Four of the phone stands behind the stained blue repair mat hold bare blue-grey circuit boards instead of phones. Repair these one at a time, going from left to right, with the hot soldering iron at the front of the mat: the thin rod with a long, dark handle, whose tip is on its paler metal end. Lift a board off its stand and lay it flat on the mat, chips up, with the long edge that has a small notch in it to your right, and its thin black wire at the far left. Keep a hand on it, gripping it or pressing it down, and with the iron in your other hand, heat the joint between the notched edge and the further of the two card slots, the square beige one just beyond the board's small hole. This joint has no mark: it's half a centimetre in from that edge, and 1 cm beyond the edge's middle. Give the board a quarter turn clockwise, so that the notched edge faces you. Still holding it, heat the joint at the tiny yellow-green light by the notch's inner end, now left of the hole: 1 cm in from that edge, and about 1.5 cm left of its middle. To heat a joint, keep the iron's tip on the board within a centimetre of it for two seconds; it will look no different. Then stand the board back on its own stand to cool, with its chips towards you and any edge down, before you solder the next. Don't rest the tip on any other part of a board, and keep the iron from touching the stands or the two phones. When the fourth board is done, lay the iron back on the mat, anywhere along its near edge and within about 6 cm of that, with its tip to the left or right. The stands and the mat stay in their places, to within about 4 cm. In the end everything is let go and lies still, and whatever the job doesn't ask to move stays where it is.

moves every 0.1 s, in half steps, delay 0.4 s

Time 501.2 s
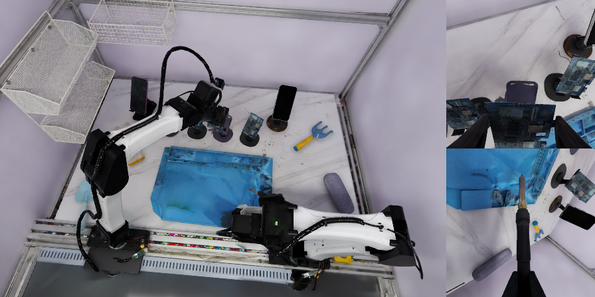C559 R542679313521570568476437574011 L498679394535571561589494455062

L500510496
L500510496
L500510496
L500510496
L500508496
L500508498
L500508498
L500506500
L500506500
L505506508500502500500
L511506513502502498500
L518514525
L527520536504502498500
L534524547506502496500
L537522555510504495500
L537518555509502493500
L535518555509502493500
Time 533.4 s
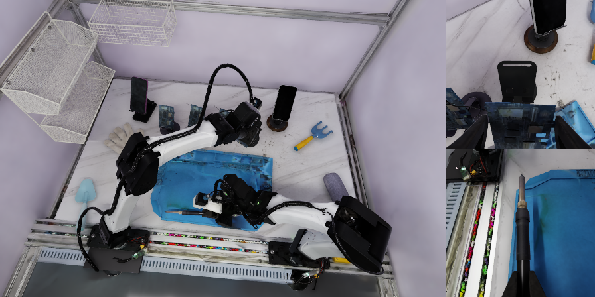C559 R487707309425566499503506600011 L527687385538570560582503444062

R503504510 L498472498
R502504504 L500484498
hold
L500508498
L500510498
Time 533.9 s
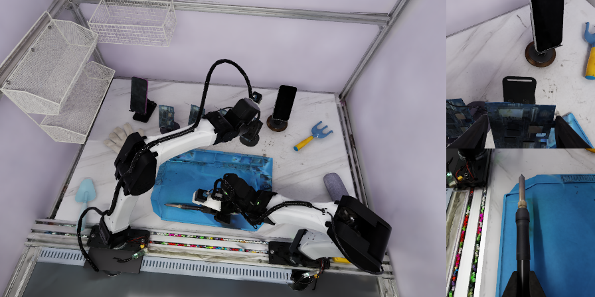C559 R486707313425566506510501600011 L527681387541565564584501445062

L500510498
L500510498
L500510498
L500510498
L500510498
L500510498
L500510498
L500508498
L500508498
L500508498
L500506500
L500506500
R494494501500500504490 L506508503
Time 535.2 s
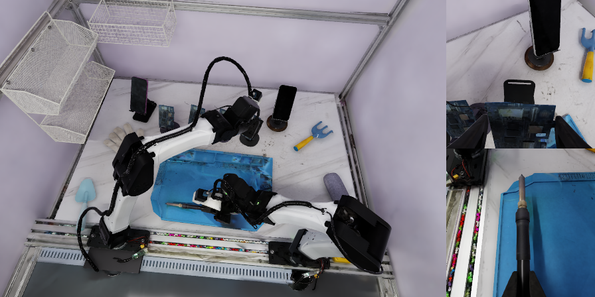C559 R487707313425566507510501599011 L527679387542564565584501445062

R488488505505500510490 L511510509500504500500
R485490509507500511490 L518516523
R483492511507500513490 L523524534502504500500
R485502509507500511490 L528534546
R487508507505500510490 L530540550502504500500
R490518505503500508490 L532538549504502498500
R494524504502500506490 L532536547506502496500
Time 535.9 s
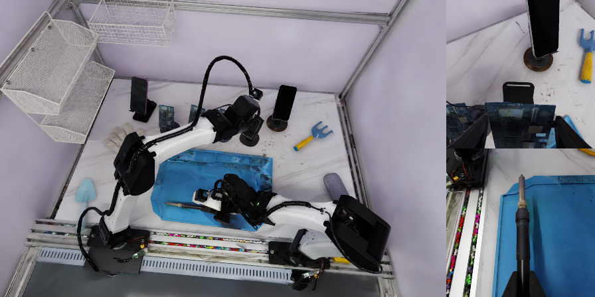C559 R486708313424564508510500599011 L529679389543564564583500445062

R498528502500500502490 L527534536506502496500
R500526500500500500490 L524534528505502494500
R498518502500500500490 L515530517
R500514500 L511530509502502496500
R498510502500500502490 L504534504
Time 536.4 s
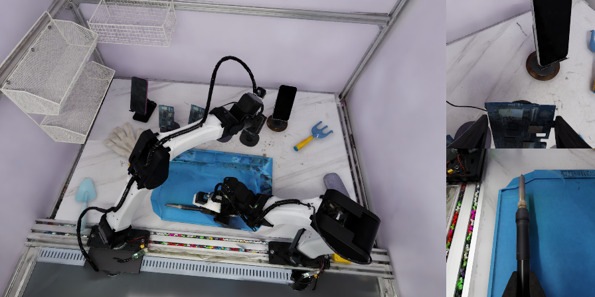C559 R486715313424564507510500600011 L533687397542564565583501444062

R500508502 L500542498498500502500
R498504502500500502490 L498540496
L498534498
R496498502 L500526500
R496496502 L502518500
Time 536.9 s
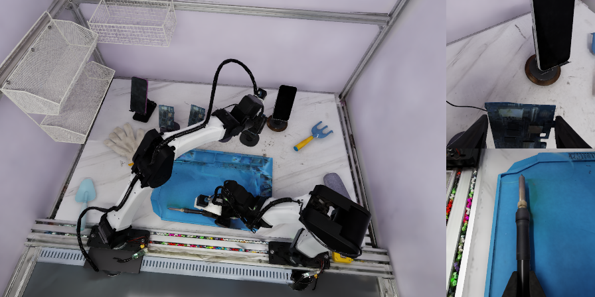C559 R487719312425566506510502600011 L534691399544562565583500444062

R496498502 L502512502
R498498502 L502512502
R498496502 L502512500
R498496502 L502514500
L500512500
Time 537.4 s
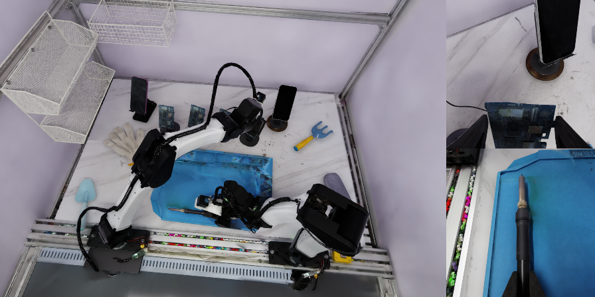C559 R487720312425566506510502600011 L534693398543563564583501444062

L500508500
L502506500
hold
hold
L500504500
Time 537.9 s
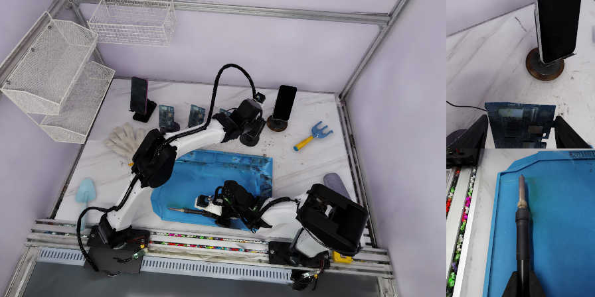C559 R487720312425565506510502600011 L534695398543563565583500444062

L500504500
L500504500
hold
hold
hold
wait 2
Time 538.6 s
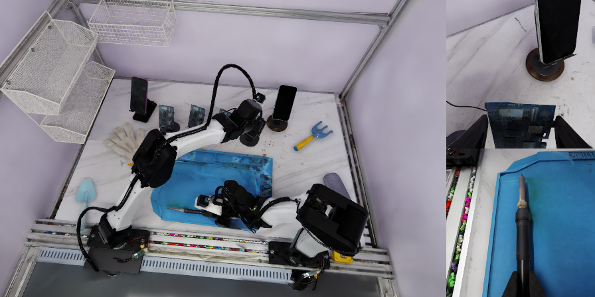C559 R487719312425565506510502600011 L534695398543563565583501444062

hold
R498500500500500498516 L500498500500502502518
R498500500500500498516 L500498500500500500518
R498500500500502498513 L500498500500500500511
hold
hold
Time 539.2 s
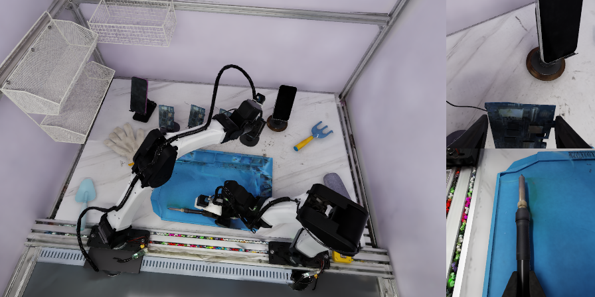C559 R487719312425565506510502600013 L534695398543563565583501444068

hold
R510506497495502492512 L498494496
R519512490493502487512 L496492494
R521500488491502487507 L489484487
R519488490493502489500 L482478479
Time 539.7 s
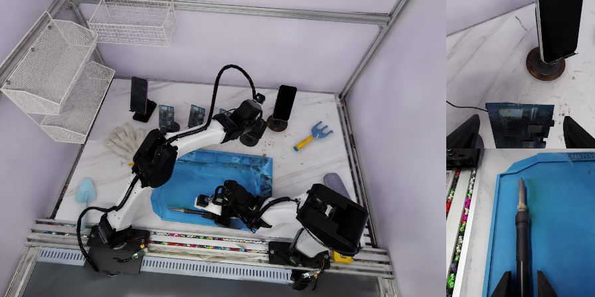C559 R487719313424565506510501600026 L534695398543563565583501444079

R514470495495502492500 L471468466
R510462497498502494500 L466446459500498500500
R508456497498502496500 L468420457
R506454499500502498500 L472410454505500494500
R502456502500502498500 L472424452503500494500
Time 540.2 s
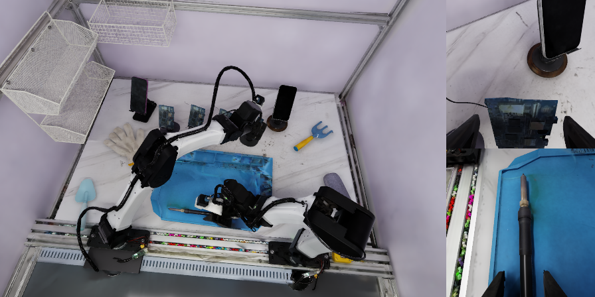C559 R488717311427568505510504599038 L532699397541566563583502444079

R500458502500502500500 L472440454
R500466504500502500500 L477454462
R500474502502502500500 L479462466500500496500
R502488502 L484468473
R502496502 L488472479
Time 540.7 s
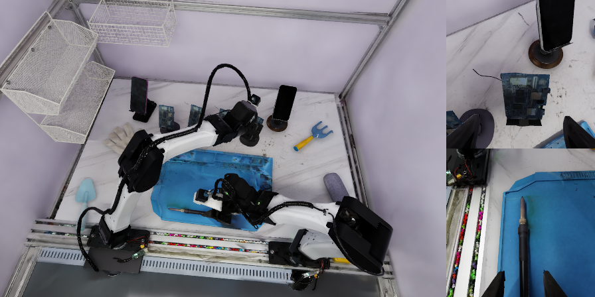C559 R487705312425566506510502599038 L527688390542564565583503444079

L493474485
L493476485
L493476485
L493474487
L497472490501500494500
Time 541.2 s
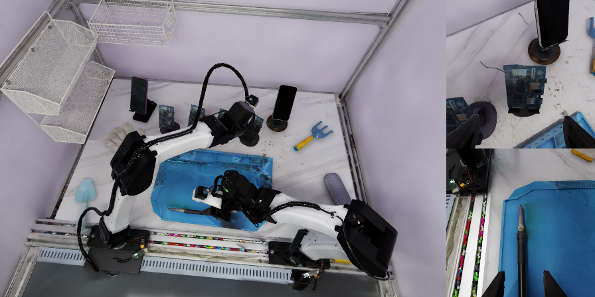C559 R487702313425566507510502599038 L525686388542564564583503444079

L498480494
L500494496
L500506498
L502508500
L502508500
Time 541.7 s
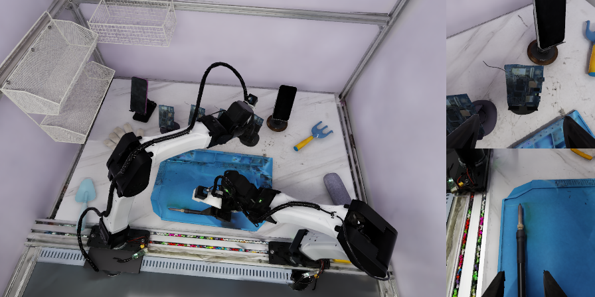C559 R487702313425566507511501599038 L524682386543563565583501444079

L502506500
L502506500
L502506500
L502504500
L502504500
L502504500
L502504500
L502502502
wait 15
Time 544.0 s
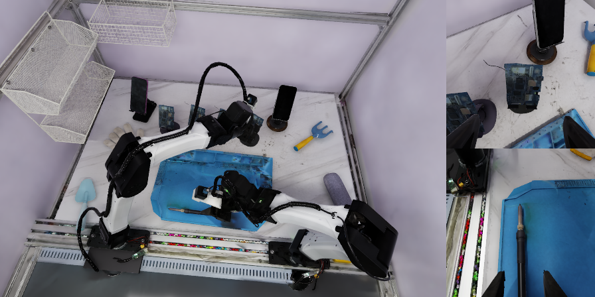C559 R487702313425566507511501599038 L524683386543563564583501444079

done
